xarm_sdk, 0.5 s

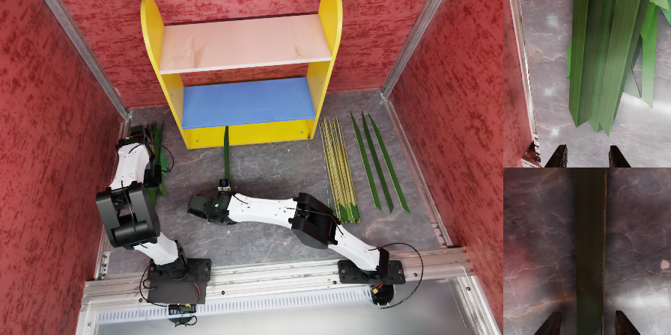R 184 158 19, 33 2 -94, 8 -100 1, 37. L 252 437 99, -8 32 -94, 19 -93 -33, 30. Camera -150 47 968, 48 3 -88, 1 -100 -2
right.set_servo_cartesian([184.4, 157.9, 18.8, 179.5, -19.4, 5.0])
right.set_gripper_position(360)
left.set_servo_cartesian([252.0, 436.7, 98.7, -160.8, 0.6, 11.9])
left.set_gripper_position(287)

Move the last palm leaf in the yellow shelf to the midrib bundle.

right.set_servo_cartesian([184.2, 154.7, 11.5, 179.3, -19.1, 5.2])
right.set_gripper_position(366)
left.set_servo_cartesian([241.4, 419.9, 102.9, -164.0, 1.6, 13.1])
left.set_gripper_position(291)
